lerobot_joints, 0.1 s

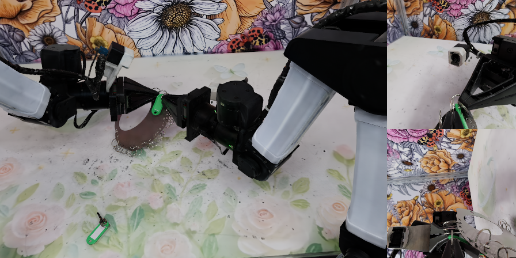R joints 39 108 29 76 -6 95, 336 -6 134, 70 71 -3, -8 3 -100, 2. L joints -18 110 49 42 64 14, 354 30 134, 13 -98 -16, -99 -14 5, 2. Camera -137 -39 512, 71 -3 -71, -6 -100 -2
{"right_j1.pos": 38.8, "right_j2.pos": 108.3, "right_j3.pos": 29.4, "right_j4.pos": 76.3, "right_j5.pos": -5.9, "right_j6.pos": 95.1, "right_grip.pos": 2, "left_j1.pos": -18.3, "left_j2.pos": 110.0, "left_j3.pos": 49.1, "left_j4.pos": 42.0, "left_j5.pos": 63.5, "left_j6.pos": 13.5, "left_grip.pos": 3}

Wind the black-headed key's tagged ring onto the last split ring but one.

{"right_j1.pos": 40.5, "right_j2.pos": 106.1, "right_j3.pos": 30.7, "right_j4.pos": 76.0, "right_j5.pos": -3.1, "right_j6.pos": 97.9, "right_grip.pos": 0, "left_j1.pos": -17.6, "left_j2.pos": 107.1, "left_j3.pos": 48.4, "left_j4.pos": 45.8, "left_j5.pos": 64.8, "left_j6.pos": 10.0, "left_grip.pos": 0}
